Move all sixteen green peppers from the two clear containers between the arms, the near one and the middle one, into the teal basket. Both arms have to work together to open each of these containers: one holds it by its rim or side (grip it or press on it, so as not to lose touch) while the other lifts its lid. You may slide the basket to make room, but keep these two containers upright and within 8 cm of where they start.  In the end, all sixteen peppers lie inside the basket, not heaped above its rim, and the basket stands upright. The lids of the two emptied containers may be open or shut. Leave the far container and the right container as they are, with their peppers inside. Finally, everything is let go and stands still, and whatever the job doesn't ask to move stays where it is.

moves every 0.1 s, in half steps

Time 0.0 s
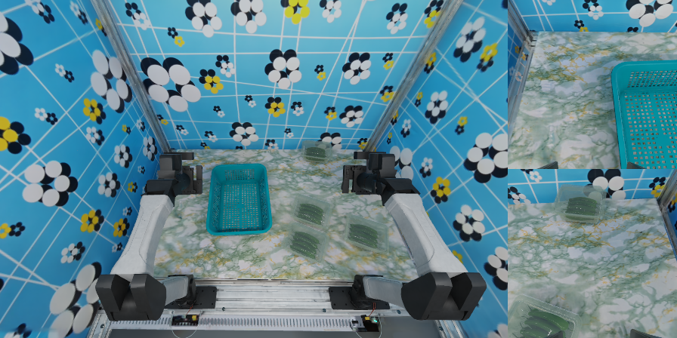C550 R593668366502571571600500497073 L436667368498571571600502500074

R495508489496488498500 L528508505498500500467
R488516479492474495500 L555514509496500500467
R483524468491462493500 L579520513494498497480
R480534460487456493500 L583528518490494497500
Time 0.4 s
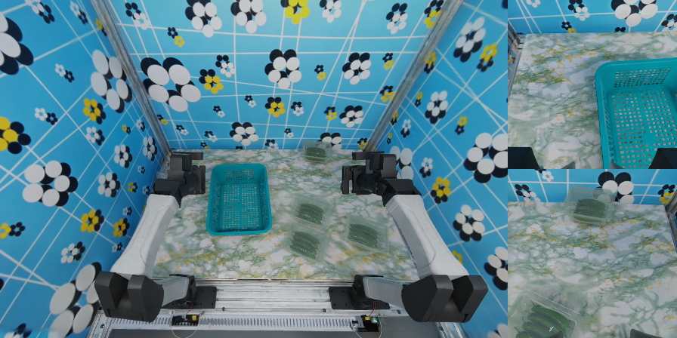C550 R592666366497569572600498507073 L445667368502571571600501496039

R481546450481454490500 L574536521488488499500
R481560444475452490500 L572540521488486501500
R480570436471452489500 L573540517488486501500
R480572432469452489500 L573538517488488501500
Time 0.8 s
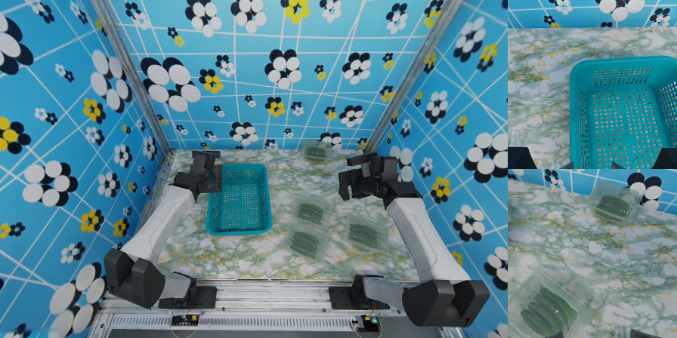C550 R589668363486571569596493528073 L459670371502573568600500497040

R480570430469452489500 L573538517488488501500
R480566432471452491500 L573542515486488501500
R478564430471450491500 L573546511486488503500
R478564430471450491500 L574548507484488502500
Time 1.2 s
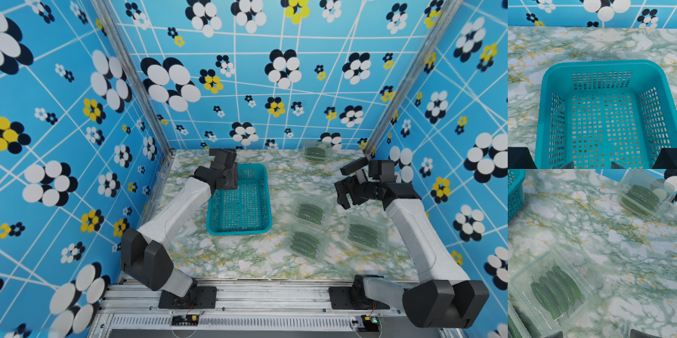C550 R587672359477576561589490545073 L471672375502574567600499498040

R479564428471450491500 L572550503482488504500
R477564428471450491500 L570550501482490504500
R475564425469450491500 L568554498481490506500
R475562425469450491500 L569556496479490508500
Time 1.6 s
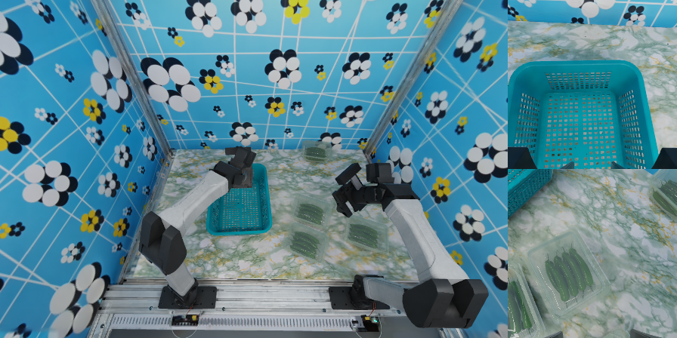C550 R585676354470580551577489563073 L485675378503576565600496499040

R473562425469448491500 L568556498479490508500
R475566425469448491500 L569558496479490508500
R482558436471462493500 L537552489481492510500
R484558438471464493500 L531552487481492510500
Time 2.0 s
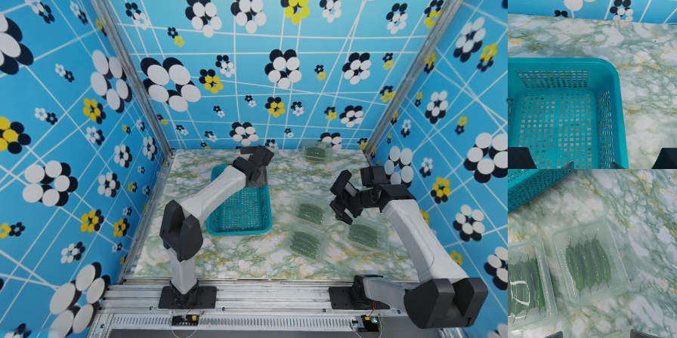C550 R581679349464585540560489579073 L499678380503578562600495501040

R485554440471466493500 L527550486483492512500
R483556440471466493500 L535550493483494510500
R487554447472474495500 L523550486483496512500
R491552449472478497500 L516552483483496512500
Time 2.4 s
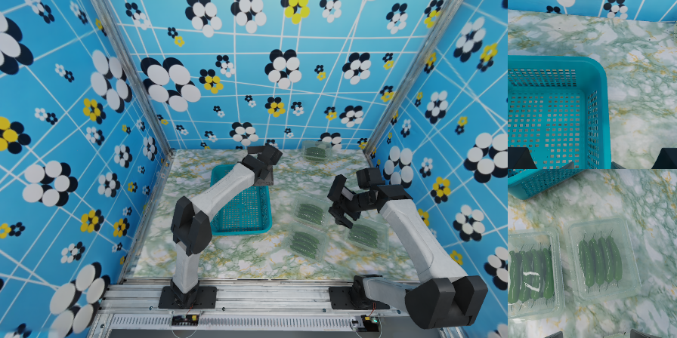C550 R579681346462586533550489586073 L505679381503579561600494502040

R493550451472480497500 L510550483483496512500
R491548451472480497500 L513548487485496513500
R491548451472482497500 L513548487485496513500
R490546453474484498500 L509550485485496513500
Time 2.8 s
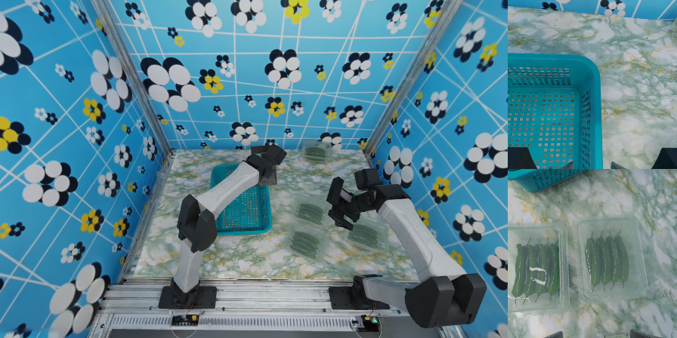C550 R579682344462588529544490589073 L509680382503580559600494503040

R492546453474484498500 L508548483485496513500
R492544453474484498500 L505548484487498513500
R492544453474486498500 L507548485487498513500
R494542455474488498500 L501548484487498515500
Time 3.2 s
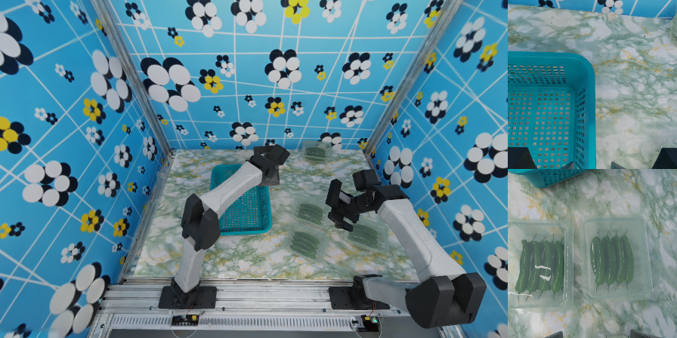C550 R578683343461588527540490591073 L511681382503581559600494504040

R494542457474490500500 L497546486487498515500
R496540459474492500500 L491546485487498515500
R498540462476494500500 L490544483487498513500
R498538462476494500500 L490544483487498513500
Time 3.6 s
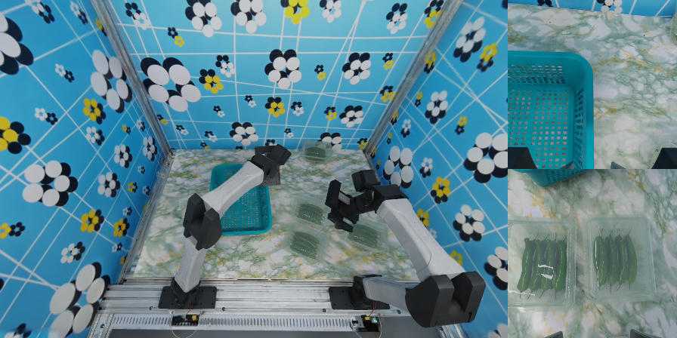C550 R578684343461589524538491592073 L512681382502581558600495504040

R498536462476494500500 L491544485489498513500
R497532468480496500500 L491540485489498511500
R498518478488496499500 L495528489493498507500
R497506490 L497512494
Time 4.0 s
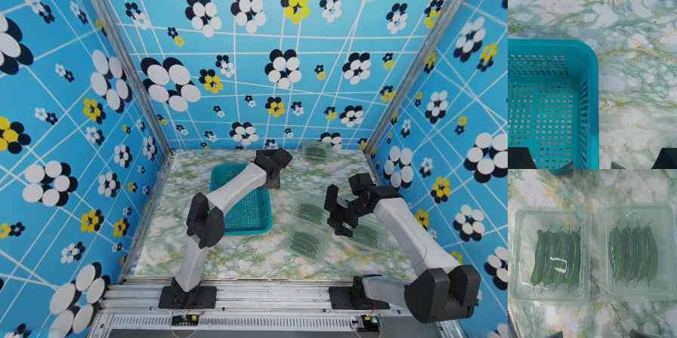C550 R577688338461591515536500593073 L511686380498584554600499505040

L496502498
L498502498
hold
R502498504
R502498504
R502498504
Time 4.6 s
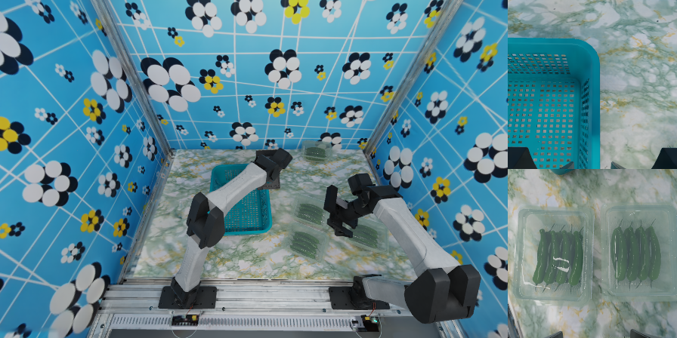C550 R577688338461591514535500594073 L511687380497584554600500505040

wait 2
L502494502
L502494502
L502494502
L504516502
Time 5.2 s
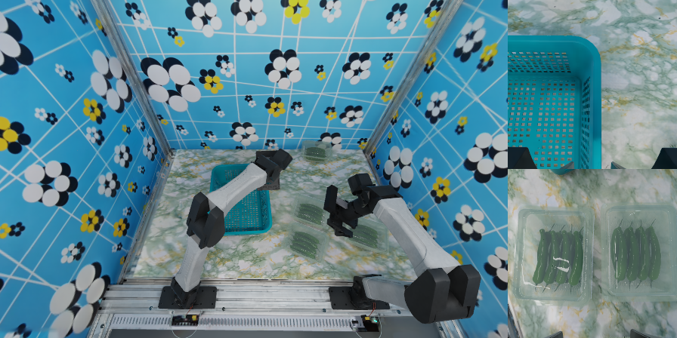C550 R577688338461591514535500594073 L511688380497584554600501505040

L506538505
L506550505
L509544509507500493500
L515518515509500491469
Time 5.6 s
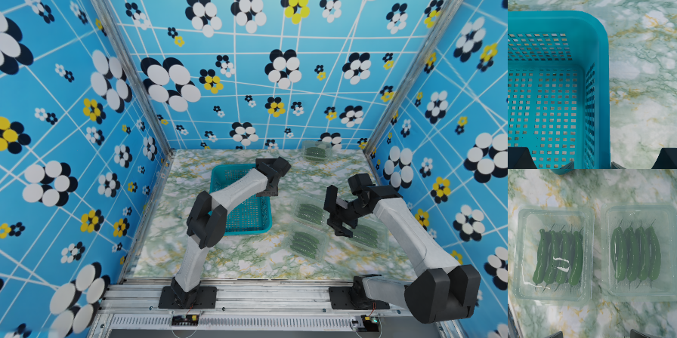C550 R577688338461591514535500594073 L509697378494586551600504505040

L516494518511500489469
L518474520511500489482
L514474517511500489495
L514474517509500489495
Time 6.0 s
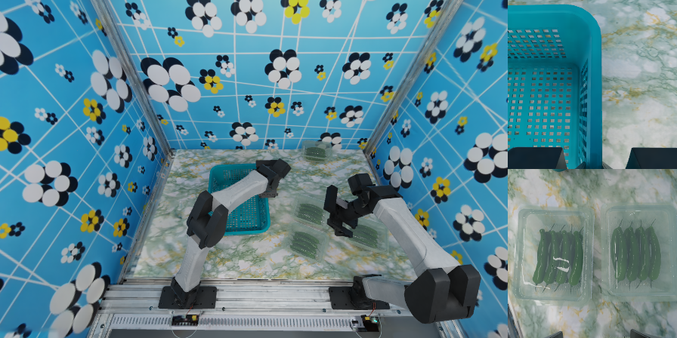C550 R577688338461591514535500594073 L509700378494586551600504505014

L514474517509500489495
L514476517509500489504
L514476517509500489500
L493476511509512491500
L469480505509522491500
L452486494507532493500
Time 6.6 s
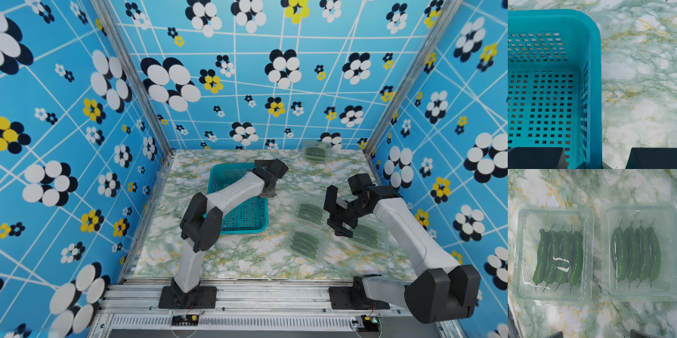C550 R577688338461591514535500594073 L507696377500584555600500500014

L438496494502536498500
L432508494500540502500
L433518488496542504500
L455522486493536505500
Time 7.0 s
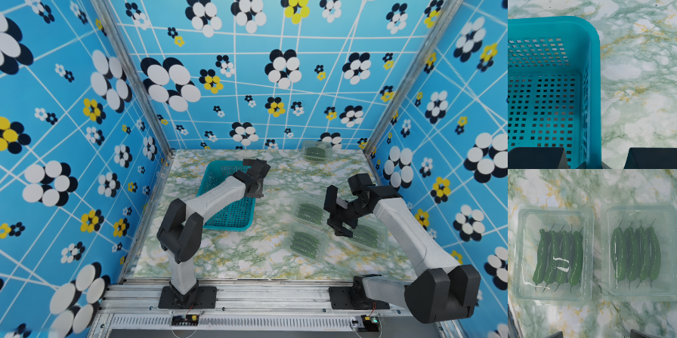C550 R577688338461591514535500594073 L497694377509581558599499486013

L479522488491526505500
L497524490490518503525
L503526486490514503525
L499526484487510505517
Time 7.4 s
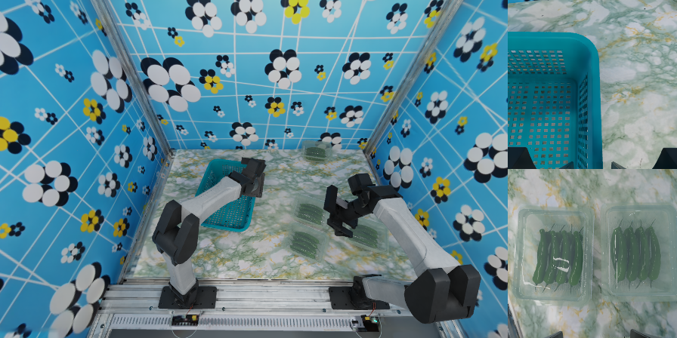C550 R577688338461591514535500594073 L497693378515579559598497479039

L488530479485508509500
L484532478485506511500
L484530478485502511500
L482528480487500509500
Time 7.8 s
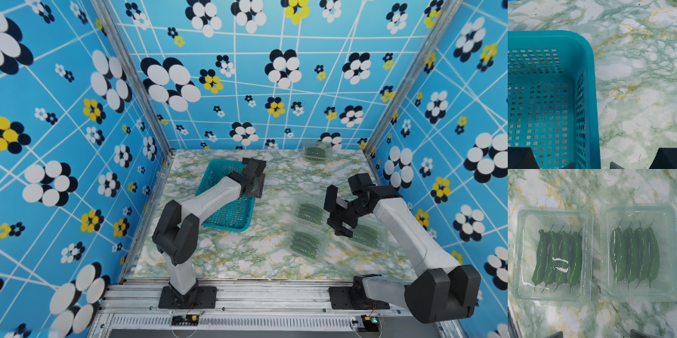C550 R577688338461591515535500594073 L497693377516581557597497476037

L485498485489498509500
L489464489491498505500
R490504503502502496460 L508438497494500497463
R481508506505502492460 L529418507499500488463
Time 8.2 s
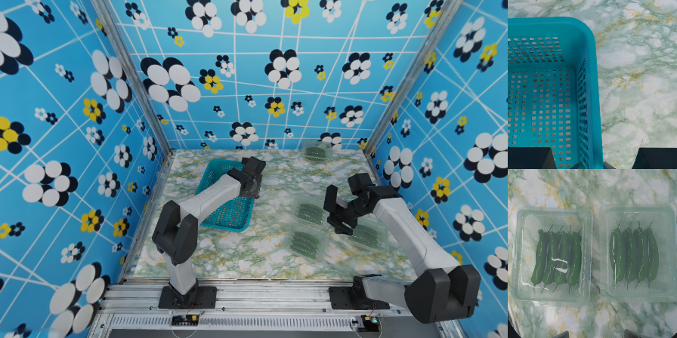C550 R576688339461591516534498594049 L495690374515584552597498476012

R473512508507504489460 L553436509496502474478
R473516506505508486461 L570466503489506463500
R478520504505512484482 L587492496484506454500
R482526500504516482500 L599500499483506448500
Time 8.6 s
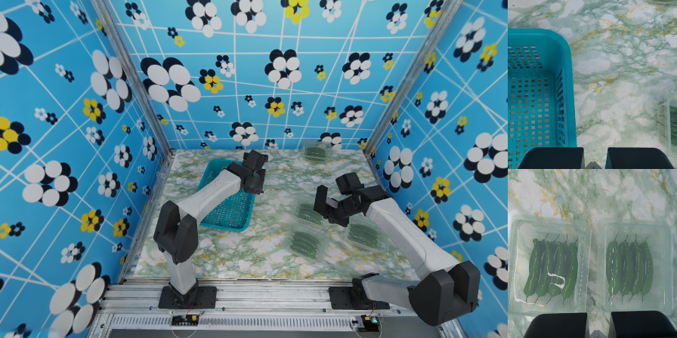C550 R570687341466592520531490595000 L503686373528584546595483472000

R482530498504516482500 L610492506485506442500
R484532497502516482500 L617484513490504437500
R486534499502516482500 L619484515490504435500
R486534499502518482500 L619486515490504435500
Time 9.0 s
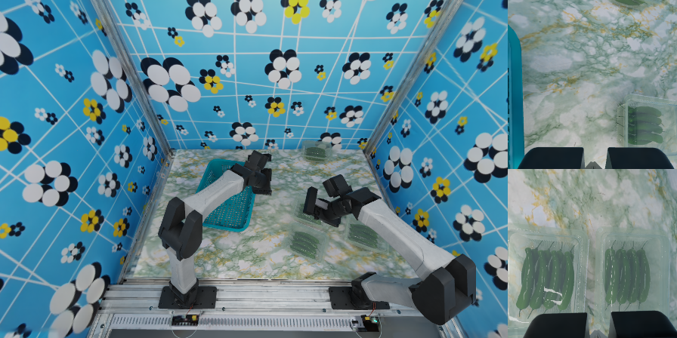C550 R565689343473593525532484593000 L517687372550578538586458472000

R486536497502516482500 L615494513490506437500
R486534497504516482500 L612498510488506439500
R486534497504516482500 L596510509493504449500
R488534497504516482500 L581518510496502459500
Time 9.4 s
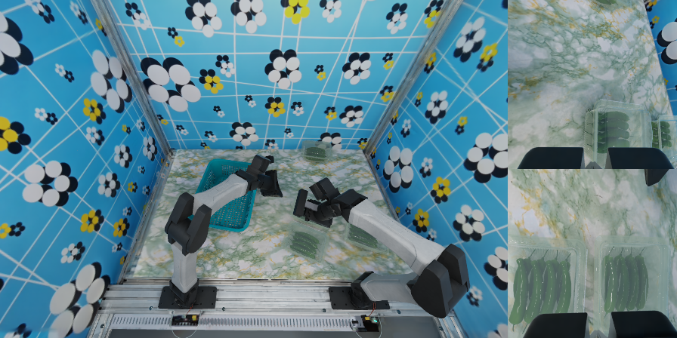C550 R561691344481594530532478592000 L528691373568567531573437474000

R488534499504516482500 L561530510501500472500
R488530499504516482500 L551538511504500480500
R496524498503514486500 L541524508505500484500
R496520498503512488500 L537524508505500488500
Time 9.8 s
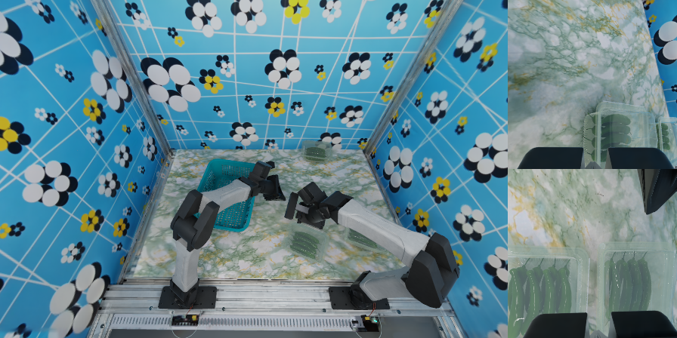C550 R557694345489594532532473591000 L532699373572563530570433475000

R496514500505512488500 L533520507505498488500
R492514499505510488500 L533524507505498490500
R494512499505510492500 L530520503503498492500
R498504502504510496500 L528518503503498492500
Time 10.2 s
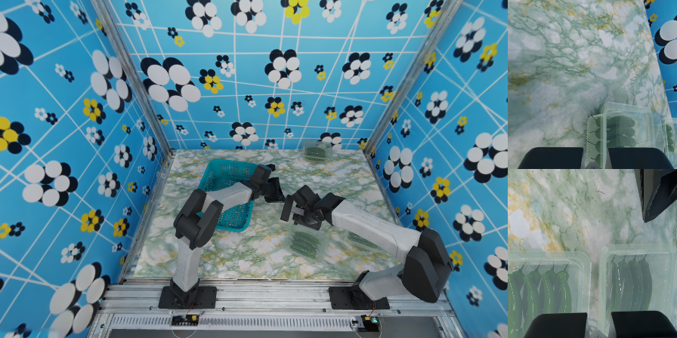C550 R556696345494594534532470590000 L533703373572562530569432474000

R502500502502510500500 L526514504503498492500
R502502498502508500500 L526514506505498492500
R500502498500506500500 L526516504503498492500
R502502498500506500500 L524518502503498494500
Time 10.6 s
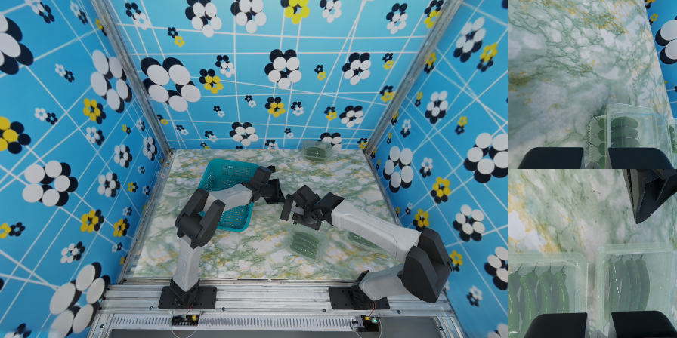C550 R556696345495594535534469589000 L533705373573561530568432474000

R500502496 L524518502503498494500
L524514502503498494500
L524510502503498494500
L522504504503498494500
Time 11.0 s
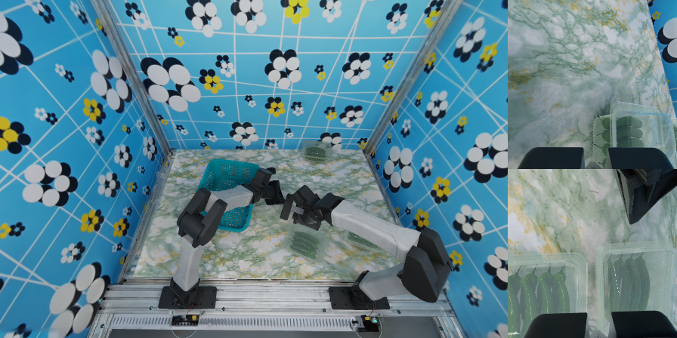C550 R556696345495594535535469588000 L534707373573561530568432474000

L522502504503498494500
L522500504503498494500
L522502502503498494500
L520502502501498494500
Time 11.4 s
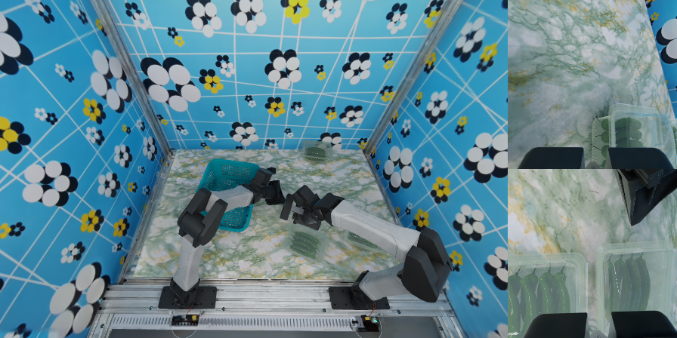C550 R556696345495594535535469588000 L535708373574560531567431473000

L518502502
L510500503
L504496504
L502494504
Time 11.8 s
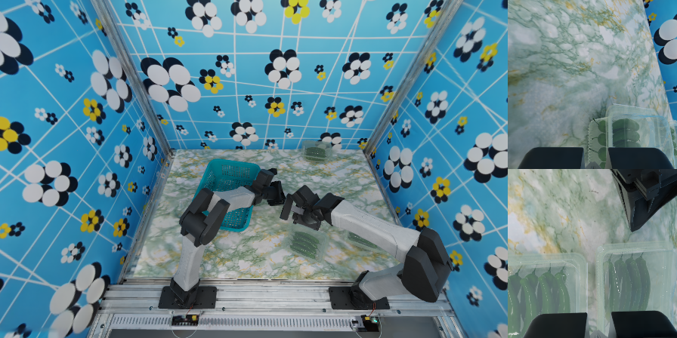C550 R556696345495594535535469588000 L536708373575559531566430474000

L500496504
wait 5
R501522494500500498500 L504504502
R501540488502502496500 L506510505
R498548480504502496500 L510516505
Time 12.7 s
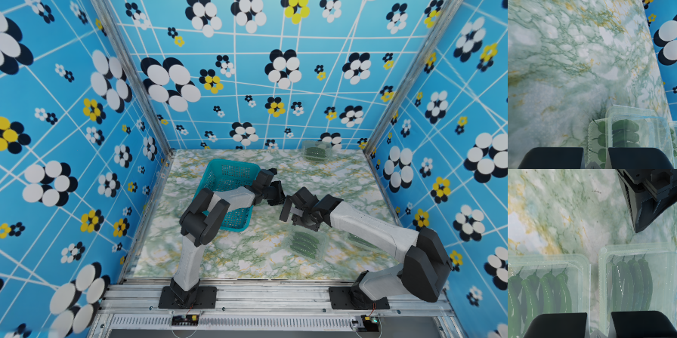C550 R556698344496594535534468589000 L537708373575559531566430474000

R496548476506502497500 L514520505502500502500
R495528487508504499500 L518520504
R494514497510506503500 L520514506
R502510520510506503500 L529510511
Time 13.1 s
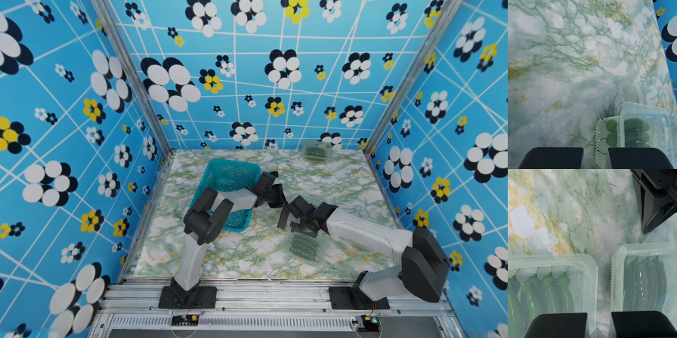C550 R555702341498593537533466588000 L538713372573561530568431475000

R509512537508506503500 L535508515506500497500
R509532535510504499500 L537500515506500497500
R509550531513502495500 L535490513506500497500
R510542527517500494500 L533482511507500495500
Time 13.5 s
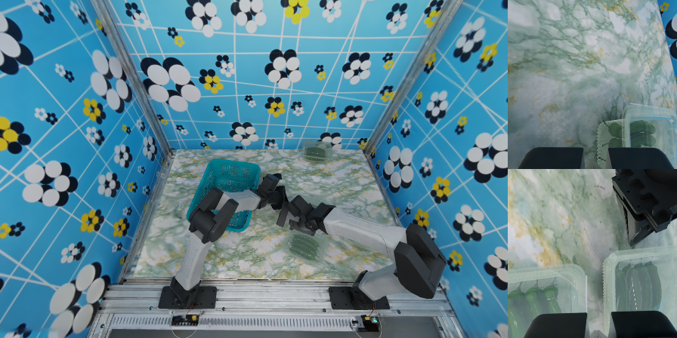C550 R555704346500590543535460585000 L541716372573562529568432474000

R514528523519500494500 L529480511507500495500
R513530515513498495500 L523484510504498496500
R515530511513498495500 L519488510
R512522503511496495500 L519488512
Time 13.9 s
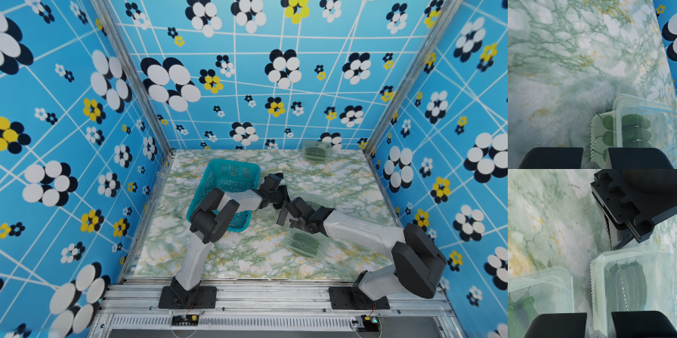C550 R557704351504584554534448578000 L543715373573561531568431474000

R510512497511496493500 L519488510
R509504491511496493500 L519490510
R511496491511496493500 L519490508
R513484493515496493500 L519490508
